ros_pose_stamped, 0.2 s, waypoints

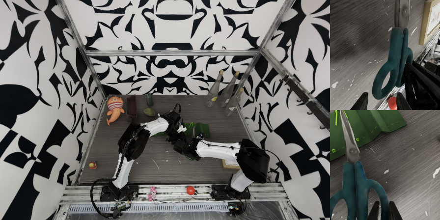R 229 -134 70, 48 -34 -81, -55 -83 2, 11. L 252 -62 74, -36 -62 -70, -24 -66 71, 35. Camera -122 73 905, 62 -2 -78, -1 -100 1
right_pose: {position: {x: 0.2292, y: -0.1342, z: 0.0697}, orientation: {x: 0.911, y: -0.270, z: 0.295, w: 0.098}}
right_gripper: {position: 0.0114}
left_pose: {position: {x: 0.2522, y: -0.0620, z: 0.0743}, orientation: {x: 0.902, y: -0.186, z: -0.123, w: 0.369}}
left_gripper: {position: 0.0350}

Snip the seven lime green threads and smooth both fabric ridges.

right_pose: {position: {x: 0.2290, y: -0.1350, z: 0.0688}, orientation: {x: 0.917, y: -0.260, z: 0.285, w: 0.102}}
right_gripper: {position: 0.0000}
left_pose: {position: {x: 0.2709, y: -0.0427, z: 0.1283}, orientation: {x: 0.890, y: -0.221, z: -0.083, w: 0.391}}
left_gripper: {position: 0.0351}
